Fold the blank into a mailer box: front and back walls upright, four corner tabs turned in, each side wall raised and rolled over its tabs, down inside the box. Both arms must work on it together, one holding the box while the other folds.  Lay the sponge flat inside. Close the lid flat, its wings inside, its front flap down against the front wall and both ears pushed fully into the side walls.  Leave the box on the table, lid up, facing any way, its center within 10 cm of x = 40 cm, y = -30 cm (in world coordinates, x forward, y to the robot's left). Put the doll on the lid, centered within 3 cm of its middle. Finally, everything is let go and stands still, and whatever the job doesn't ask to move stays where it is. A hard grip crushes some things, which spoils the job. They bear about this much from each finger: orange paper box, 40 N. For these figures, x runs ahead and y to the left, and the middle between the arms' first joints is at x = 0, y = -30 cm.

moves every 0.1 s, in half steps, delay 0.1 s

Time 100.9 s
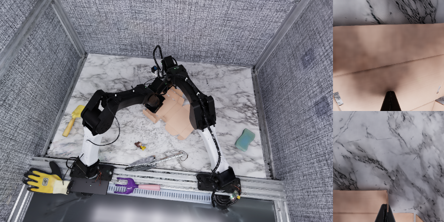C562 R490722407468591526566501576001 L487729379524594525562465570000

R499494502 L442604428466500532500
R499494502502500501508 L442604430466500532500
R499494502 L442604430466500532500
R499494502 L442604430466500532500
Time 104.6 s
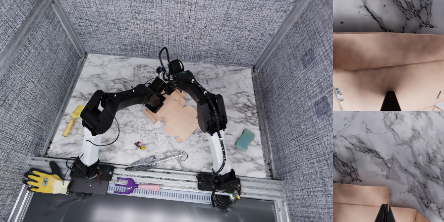C562 R496718404463586535567498574001 L488728379527593525562464569000

R527544463491496501500 L430612432466496536500
R529550460489496500500 L430612432466496536500
R529554458487494499500 L429612434466496536500
R527560459488494497500 L428612433466496536500
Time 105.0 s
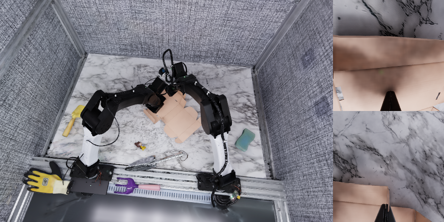C562 R498718403460583539568498574001 L489728379527593524562464569000

R525564458486494497500 L427612435468496539500
R523566458485494494500 L427612435468496539500
R520564461481494493500 L426612437468496539500
R520564461480494492500 L424612436468496539500
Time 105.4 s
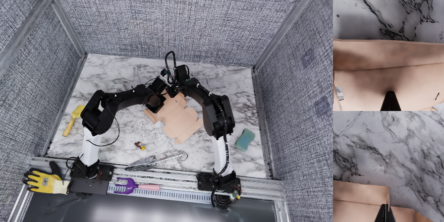C562 R499718402457580542568498574002 L489728379528593524562464569000

R516558465481494493500 L424610436468496539500
R511550468483494493500 L426612437468496539500
R511550468483494493500 L426612437468496539500
R511550468483494493500 L424612436468496539500
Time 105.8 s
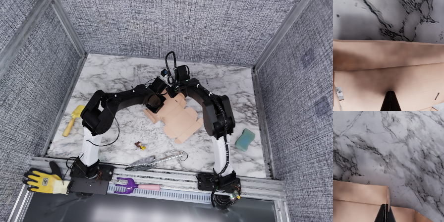C562 R499718402457580542568498574002 L489728379528593524562464569000

R511550468483494493500 L426610437468496539500
R511550468483494493500 L426612437468496539500
R511552468483494493500 L426610437468496539500
R510550469483494493500 L424610436468496539500
R509546471486494492500 L424610436468496539500
R507542472486494492500 L426610437468496539500
R506540474486494492500 L426610437468496539500
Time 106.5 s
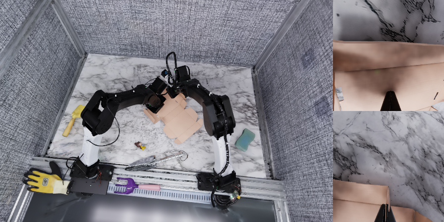C562 R499719402456580542567498574002 L489728378528593524563464569000

R505536476488496493500 L425608438468496537500
R505534481490496494500 L425608440470494538500
R505532483489496496500 L425606440470494538500
R502530484491498496500 L424606442470494538500
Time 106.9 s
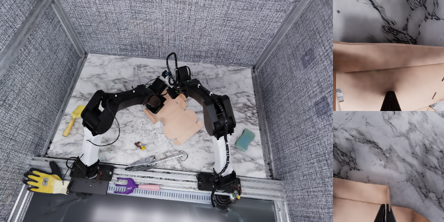C562 R500720401457581540567499574002 L489728378528593523563464569000

R502530484491498496500 L424606442470494538500
R502530484491498496500 L424606442470494538500
R502530484491498496500 L424606442470494538500
R501528486491498496500 L424606442470494538500
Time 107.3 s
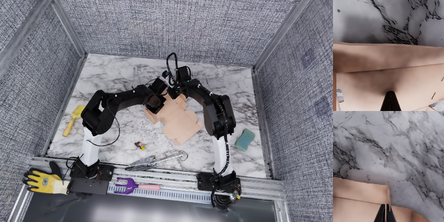C562 R501721401457581540567499574003 L489728378528593523563464569000

R501528486491498496500 L424606442470494538500
R498512493496498499500 L424606442470494538500
R497496501500500500500 L424606442470494538500
R497498501500500500514 L424604442470494538500
R497498501500500500512 L424606442470494538500
R495494507503502503507 L424604442470494538500
R490482524510506506500 L424604442470494538500
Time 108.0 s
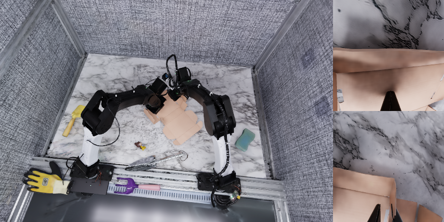C562 R502723397459584534565501576013 L489729378528593523563465569000

R488478532512508509500 L426604443470494538500
R487476534513508510500 L426604443470494538500
R488476532512506507500 L424604442470494538500
R489478528512506507500 L423604444470494538500
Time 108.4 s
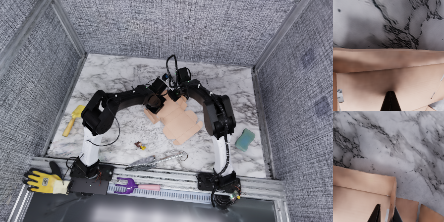C562 R502723397458584535565501576013 L489729378528593523563465569000

R492482520509504504500 L424604442470494538500
R493486517507502503500 L426604443470494538500
R496492509 L424604442470494538500
R498496506 L424604442470494538500
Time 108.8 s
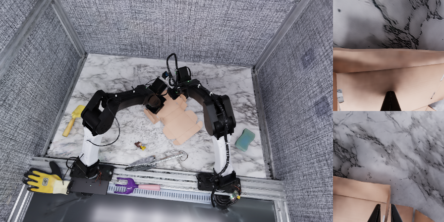C562 R501721400457581539567500575013 L489729378528593523563465569000

L424604442470494538500
L424604442470494538500
L426604443470494538500
L424604442470494538500
L426604443470494538500
L426604443470494538500
L424604442470494538500
R501496496488508491500 L424604442470494538500
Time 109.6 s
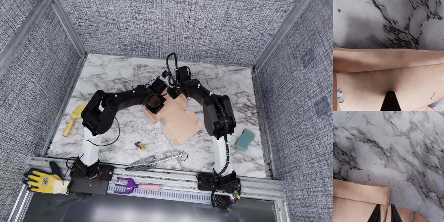C562 R500720401457581540567499575013 L489729378528593523563465569000

R501492496479518483500 L424604442470494538500
R500490494471526476500 L424604442470494538500
R507512483460530471500 L426604443470494538500
R519544469459526473500 L424604442470494538500
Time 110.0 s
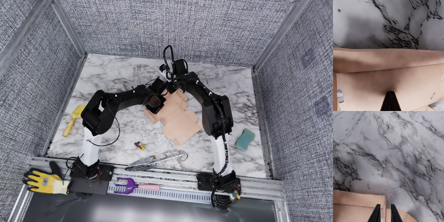C562 R497711405463583542571497570013 L489729378528593523563465569000

R530560462463518479500 L426604443470494538500
R533562459472512485500 L424604442470494538500
R526550472480508490500 L426604443470494538500
R518540481485506494500 L424604442470494538500
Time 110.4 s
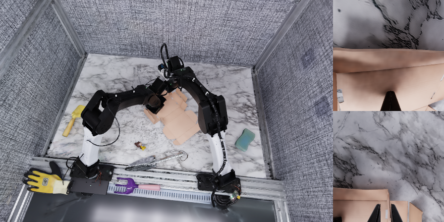C562 R498713402472589535576499565013 L489729378528593523563465569000

R515538482487504495500 L424604442470494538500
R512536485489502496500 L426604443470494538500
R509532488491502496500 L424604442470494538500
R505520493 L424604442470494538500
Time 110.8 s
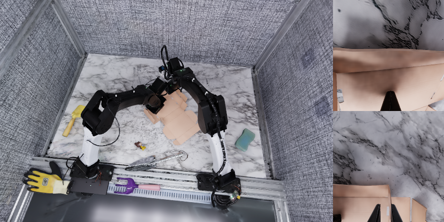C562 R499716400474591531577500564013 L489729378528593523563465569000

R503506499 L426604443470494538500
R499496502 L424604442470494538500
R499494502 L426604443470494538500
R499494502 L426604443470494538500
R499494502 L426604443470494538500
R499496502 L424604442470494538500
R499496502 L424604442470494538500
R499496502 L424604442470494538500
R499496502 L426604443470494538500
R499496502 L426604443470494538500
R499496502 L424604442470494538500
R499496502 L424604442470494538500
R499496502 L426604443470494538500
R499496502 L426604443470494538500
R499496502 L426604443470494538500
R499496502 L424604442470494538500
R499496502 L426604443470494538500
R499496502 L424604442470494538500
R499496502502500501495 L424604442470494538500
R499496502502500501495 L424604442470494538500
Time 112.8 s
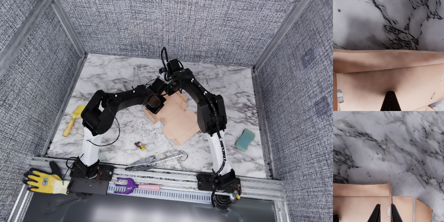C562 R500718400475592529577501564013 L489729378528593523563465569000

R499496502502500501495 L426604443470494538500
R499496502 L426604443470494538500
R499496502 L424604442470494538500
L424604442470494538500
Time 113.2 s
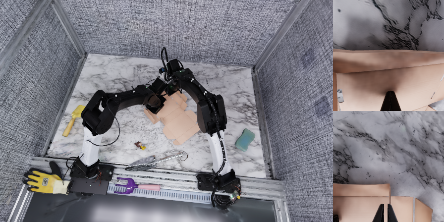C562 R500718400475592529577501564005 L489729378528593523563465569000

L426604443470494538500
L424604442470494538500
R501498498500500500495 L424604442470494538500
R501498498500500500495 L424604442470494538500
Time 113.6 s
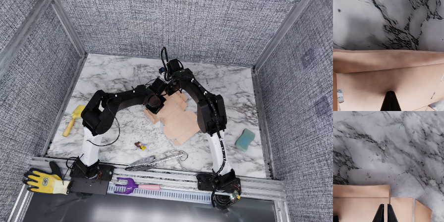C562 R500718400475592530577501564003 L489729378528593523563465569000

L424604442470494538500
L424604442470494538500
R500496500 L424604442470494538500
R500496500500500500509 L426604443470494538500
R500496500 L426604443470494538500
R500496500 L424604442470494538500
R500496500 L424604442470494538500
R500496500 L426604443470494538500
R500496500 L426604443470494538500
R500496500 L424604442470494538500
R500496500 L424604442470494538500
L426604443470494538500
R500496500 L426604443470494538500
R500496500 L426604443470494538500
R500496500 L424604442470494538500
R500496500 L426604443470494538500
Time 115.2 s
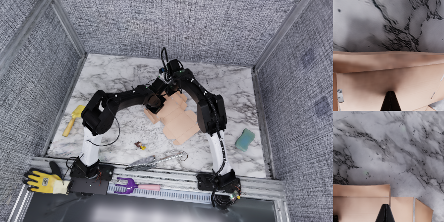C562 R500719400475592529577501564000 L489729378528593523563465569000

R499496502 L424604442470494538500
R499496502 L424604442470494538500
R499496502 L426604443470494538500
R499496502 L424604442470494538500
L424604442470494538500
L424604442470494538500
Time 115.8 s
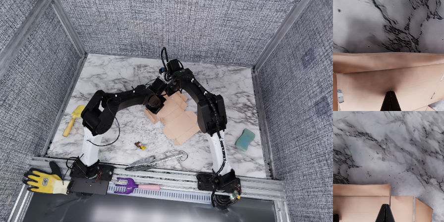C562 R500718400475592529577501564000 L489729378528593523563465569000

L424604442470494538500
L424604442470494538500
L426604443470494538500
R499494502 L428602442469494540509
R499486502 L431600441469494541500
R499480502 L434598439466494543500
R498478499 L436598438465496544500
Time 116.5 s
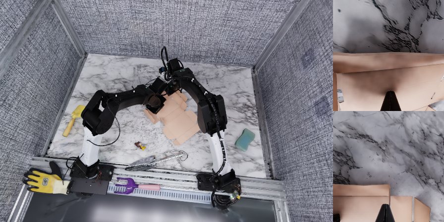C562 R500717400475592530577500564000 L489729378527594522563465569000

R501478496 L439596435465496544500
R502480494 L444594435465496544500
R505488493496500499534 L443594437467496541500
R506496496496500499534 L441594438468494539500
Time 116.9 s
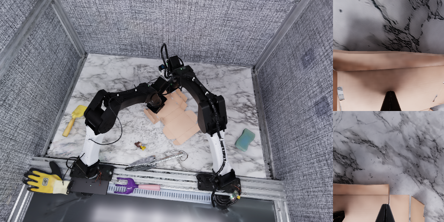C562 R499713401474592531577500564007 L489729378523595519564470571000

R506502496496500499522 L441594438469496535500
R506504496 L441594438471496536500
R503506497 L441594438471496536500
R503506497 L441594438471496536500
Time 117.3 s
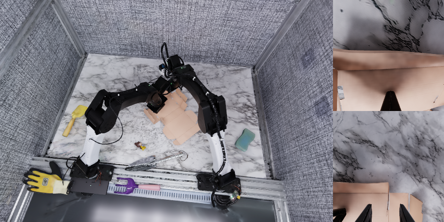C562 R500712401475592530577500563034 L489729378522596519564471571000

R501506498 L441594438469496535500
R501506498 L441594438469496535500
R500514500 L441594438469496535500
R500522500 L441594438469496535500
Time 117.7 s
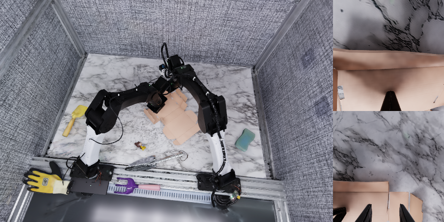C562 R500712400475592530577501563034 L489729378522596519564471571000

R500528500 L441594438469496535500
R501528498 L441594438469496535500
R501530498 L441594436470496533500
R500530500 L441594436472496534500
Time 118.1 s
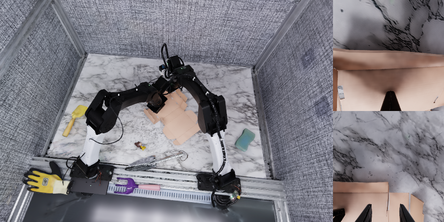C562 R500713400475592530577501563034 L489729378522596519564471571000

R500534500 L441594436472496534500
R501536498 L441594436472496534500
R499532497 L441594438472496534500
R498524499 L441594438470496533500
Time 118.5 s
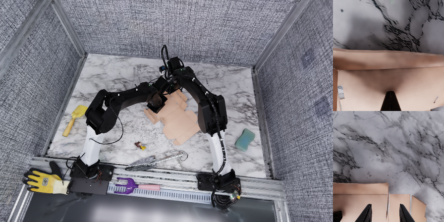C562 R500715400475592530577501563034 L489729378522596519564471571000

R498520499 L441594438470496533500
R498520499 L441594436472496534500
R499522497498498499495 L443594437470496533500
R499522497498498499495 L441594436470496533500
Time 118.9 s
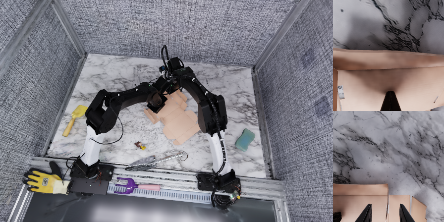C562 R500715401475592530577500563034 L489729378522596519564471571000

R500520496498498499495 L441594438470496533500
R499516497498498499495 L443594437470496533500
R499512497498498499495 L443594437470496533500
R498508499500500500495 L443594437470498533500
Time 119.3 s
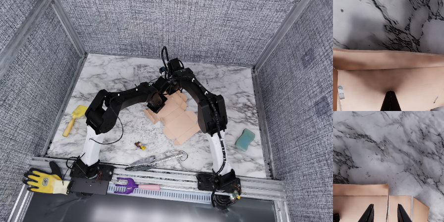C562 R500717400475592530577500563028 L489729378522596519564471571000

R500508500500500500495 L443594437470498533500
R501508498498500499495 L443594437470498533500
R498504499498500499495 L444594435470498533500
R498502499498500499495 L443594437472498534500
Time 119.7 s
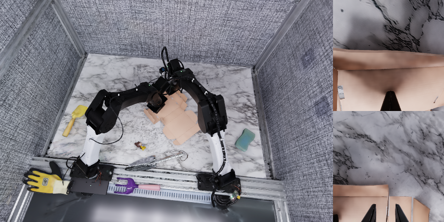C562 R500718400475592530577500564023 L489729378522596519564471571000

R498502499498500499495 L443594437470498533500
R500502500498500499495 L441594436470496533500
R500502500498500499495 L441594436470496533500
R500502500500500500495 L443594437470498533500
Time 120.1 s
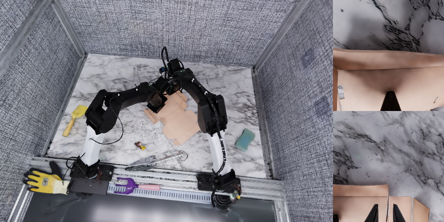C562 R500718400475592530577500564018 L489729378522596519564471571000

R501504498500500500495 L443594437470498533500
R501504498500500500495 L443594437472498534500
R501502498500500500495 L444594435470498533500
R501502498500500500495 L441594436470496533500
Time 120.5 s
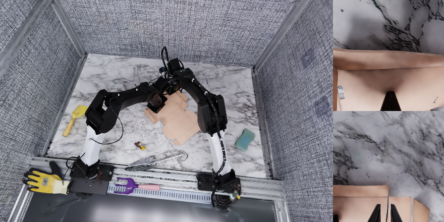C562 R500718400475592530577500564012 L489729378522596519564471571000

R499502497500500500495 L441594436472496534500
L441594436470498533500
L441594436470496533500
L441594438472496534500
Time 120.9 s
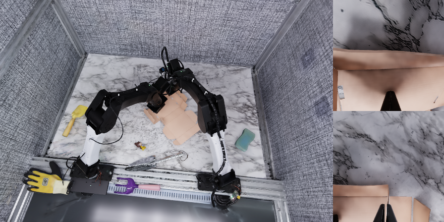C562 R500718400475592530577500564004 L489729378522596519564471571000

L443594437470498533500
R499496502 L443594437470498533500
R499496502500500500496 L441594436472496534500
L444594435470498533500
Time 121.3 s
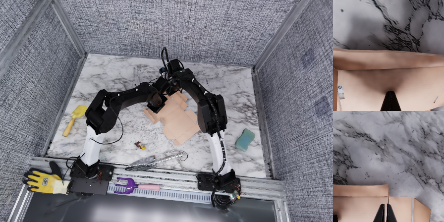C562 R500718400475592530577500564002 L489729378522596519564471571000

L441594436470496533500
L441594438472496534500
L441594436472496534500
R500498500500500500509 L441594436470498533500
R499496502 L441594438470496533500
L441594436470496533500
L444594435470498533500
L443594437470498533500
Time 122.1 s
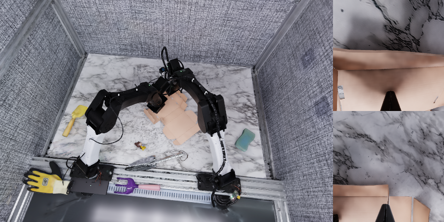C562 R500718400475592530577500564000 L489729378522596519564471571000

R501504498 L441594436470496533500
R501504498 L441594436470496533500
R501504498 L444594435470498533500
R501504498 L444594435470498533500
R501504498 L443594437470498533500
R501504498 L441594436470496533500
R501504498 L441594436470498533500
R501504498 L444594435470498533500
R501504498 L444594435470498533500
R501504498 L443594437472498534500
R501504498 L441594436470496533500
R501504498 L441594436470496533500
L441594436470496533500
L443594437470498533500
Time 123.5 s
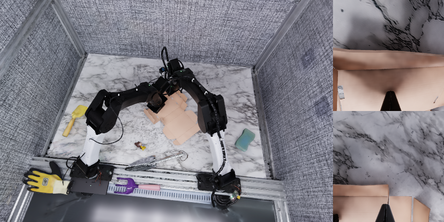C562 R500718400475592530577501564000 L489729378522596519564471571000

L443594437470498533500
L443594437470498533500
R499500502500500500518 L444594435470498533500
R499500502500500500518 L443594437470498533500
R499500502500500500511 L443594437470498533500
L443594437470498533500
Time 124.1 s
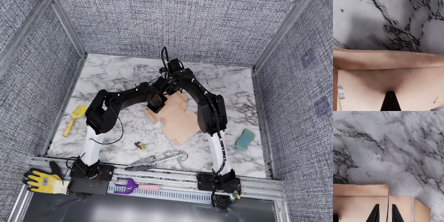C562 R500718400475592529577501564016 L489729378522596519564471571000

L443594437470498533500
L443594437470498533500
R499502502 L444594435470498533500
R499508504 L444594435470498533500
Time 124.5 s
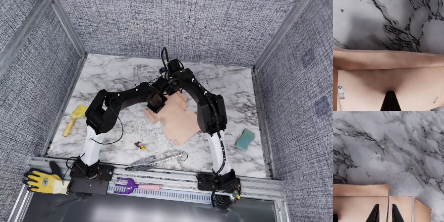C562 R500719400475592529577501564016 L489729378522596519564471571000

R499506504 L443594437470498533500
R499506504 L441594436470498533500
L441594436470498533500
L443594437470498533500
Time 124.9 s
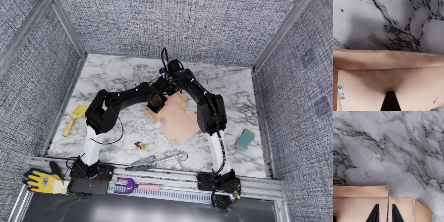C562 R500719400475592529577501564016 L489729378522596519564471571000

L443594437470498533500
R499500502502500501495 L444594435470498533500
R499500502502500501495 L444594435470498533500
R500500500502500501495 L443594437470498533500
R501502498500500500495 L441594436470496533500
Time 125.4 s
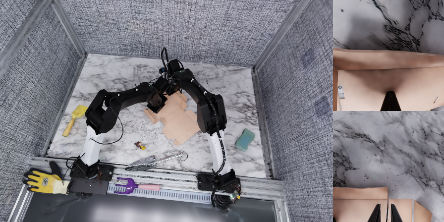C562 R500719401475592530577500564013 L489729378522596519564471571000

R501500496500500500495 L443594437470498533500
R501496498 L443594437470498533500
R501496498 L443594437470498533500
R500494500 L443594437470498533500
